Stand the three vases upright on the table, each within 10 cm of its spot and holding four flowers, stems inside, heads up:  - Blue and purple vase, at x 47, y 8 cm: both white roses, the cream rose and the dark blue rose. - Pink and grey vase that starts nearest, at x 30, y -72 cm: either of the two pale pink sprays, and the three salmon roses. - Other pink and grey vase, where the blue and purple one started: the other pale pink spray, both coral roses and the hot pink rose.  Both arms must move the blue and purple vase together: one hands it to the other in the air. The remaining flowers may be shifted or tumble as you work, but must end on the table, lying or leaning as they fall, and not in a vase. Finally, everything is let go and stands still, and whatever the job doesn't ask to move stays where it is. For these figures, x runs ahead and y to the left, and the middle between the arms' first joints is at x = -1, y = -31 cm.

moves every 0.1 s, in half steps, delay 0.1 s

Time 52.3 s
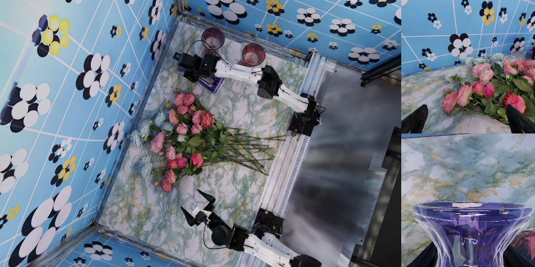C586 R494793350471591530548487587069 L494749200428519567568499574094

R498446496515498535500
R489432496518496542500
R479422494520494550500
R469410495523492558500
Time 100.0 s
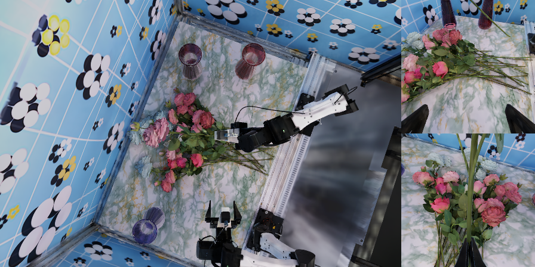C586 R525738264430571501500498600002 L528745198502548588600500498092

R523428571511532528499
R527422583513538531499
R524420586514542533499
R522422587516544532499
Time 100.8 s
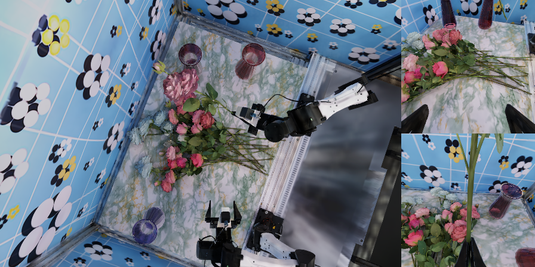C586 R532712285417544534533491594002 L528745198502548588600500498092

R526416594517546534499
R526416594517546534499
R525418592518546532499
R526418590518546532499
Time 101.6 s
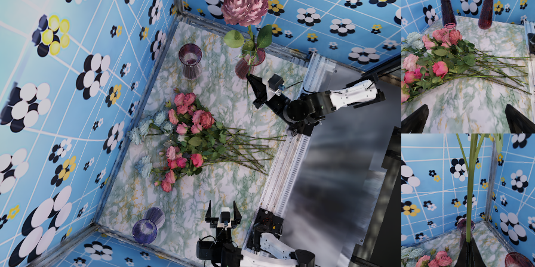C586 R541685312431507572572500570002 L528745198502548588600500498092

R529438582513528523499
R523456566510520515499
R519470566508510507499
R515486568507502501499
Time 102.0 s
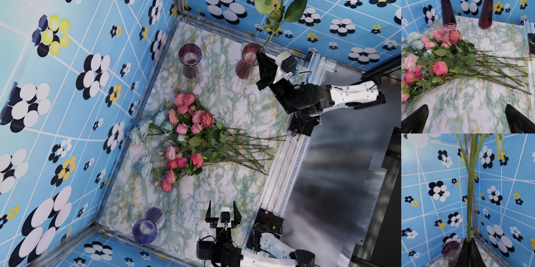C586 R547675326444495583583508556002 L528745198502548588600500498092

R512496570505498497499
R509506569505492496499
R501516566503488492499
R494526561501486488499
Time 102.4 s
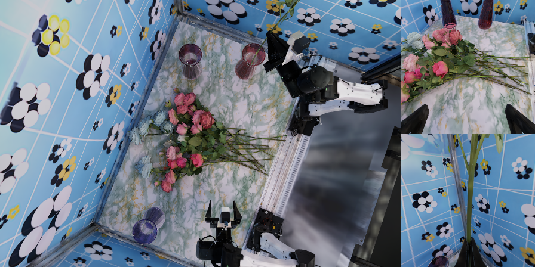C586 R554671340451490587586510550002 L528745198502548588600500498092

R486534549499484489499
R480540536499482489499
R479540530497482490499
R481534525498484492499
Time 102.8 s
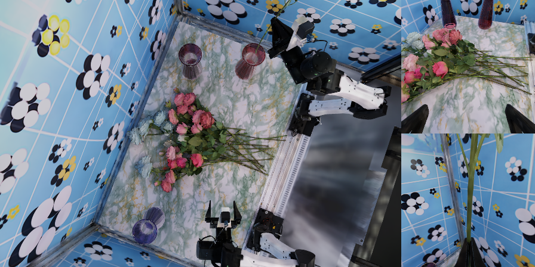C586 R557673349450490586586508550002 L528745198502548588600500498092

R482528518497486495499
R482526513497488495499
R484524512498488496499
R486524513498490496499
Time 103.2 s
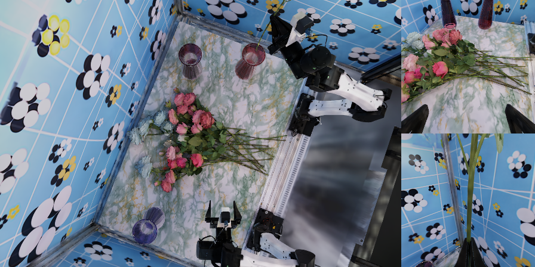C586 R557676353448491585585507553002 L528745198502548588600500498092

R487524515496492497499
R488518512497492499499
R487516511497492499499
R487516506497492499499
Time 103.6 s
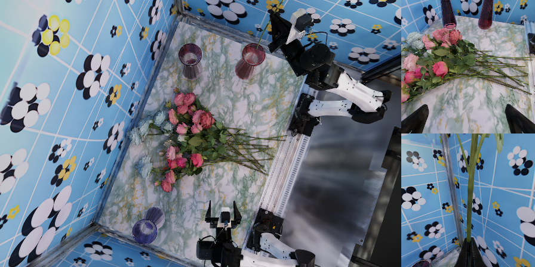C586 R558678355447492585584506553002 L528745198502548588600500498092

R486512503497492499499
R487510502499494498499
R487510502
R488510503
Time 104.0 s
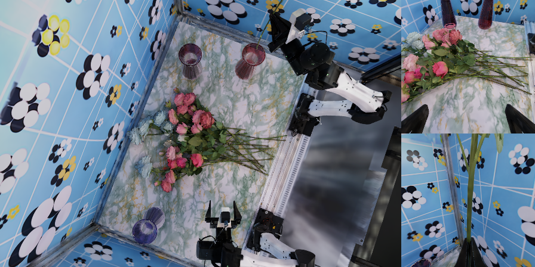C586 R558678356446493584584506554002 L528745198502548588600500498092

R490510503
R492506502
R492506502
R494504501
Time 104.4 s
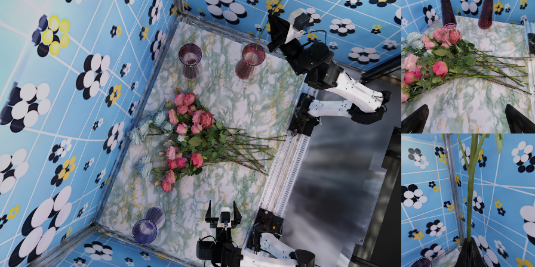C586 R557679356445493583583506555002 L528745198502548588600500498092

R496502502
R496504502
R496504502
R498504501
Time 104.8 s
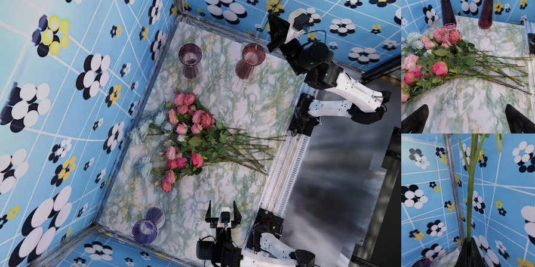C586 R557679356445493583583506556002 L528745198502548588600500498092

R498502501
hold
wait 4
R504512498
R506524499
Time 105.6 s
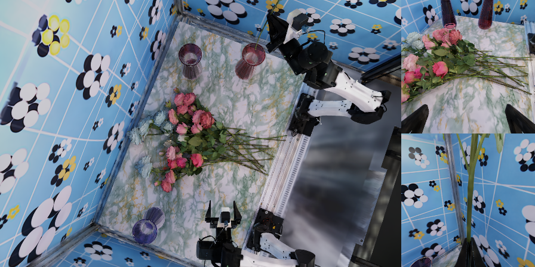C586 R556680356445494583583506556002 L528745198502548588600500498092

R506548499
R510554497499500503499
R513558498
R512558501500500509499
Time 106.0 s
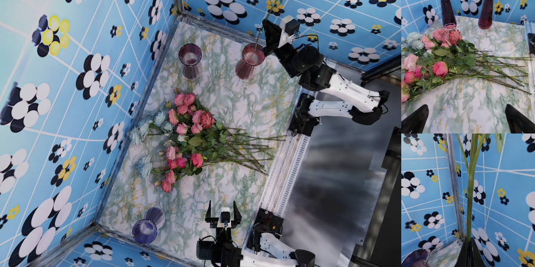C586 R555691356444498583583504556002 L528745198502548588600500498092

R512530501502500508499
R510530502500500509499
R509534500501500511499
R508530498502500508499
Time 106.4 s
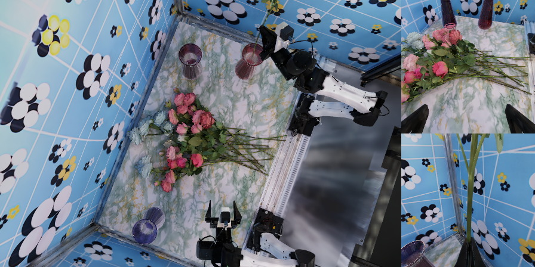C586 R556702357445499583583504555002 L528745198502548588600500498092

R506542499501500506499
R506542499499500507499
R508538498499500507499
R508544498498500505499
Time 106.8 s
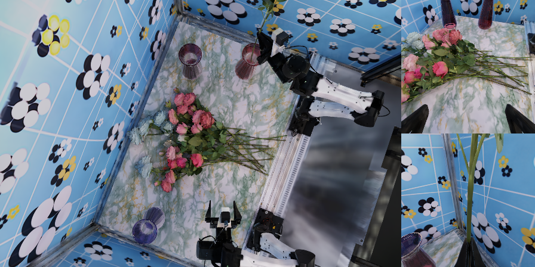C586 R556713357445501583583505555002 L528745198502548588600500498092

R508546498499500507499
R508538498499500507499
R508546498499500507499
R506542499500500509499
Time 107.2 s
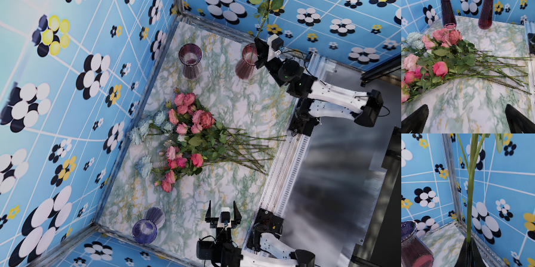C586 R556724357445505583584505555002 L528745198502548588600500498092

R504538500499500507499
R502534499499500507499
R500524500499500507499
R501526502
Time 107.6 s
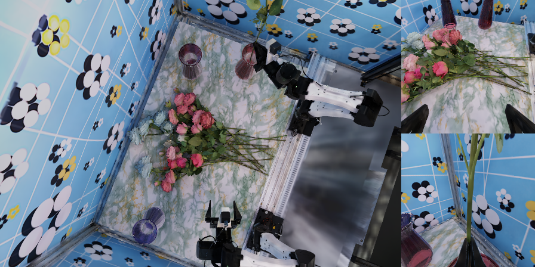C586 R557732356445505583584506555002 L528745198502548588600500498092

R501516502
R501512502
R501508502
R500512500
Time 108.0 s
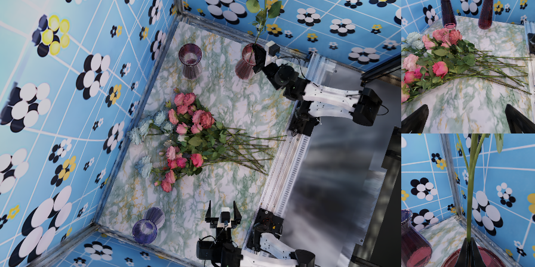C586 R557737356445505583584507555002 L528745198502548588600500498092

R501514502
R501512502
R501512502
R501510502
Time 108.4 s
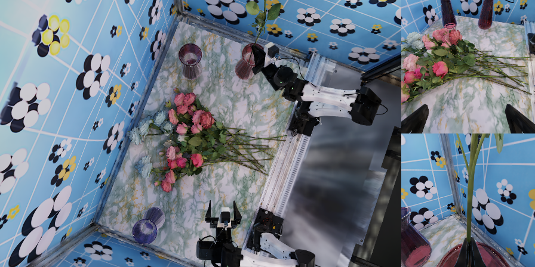C586 R557740356445505583583508555002 L528745198502548588600500498092

R500506500
R500504500
R501506502499500498535
R501506502499500498535
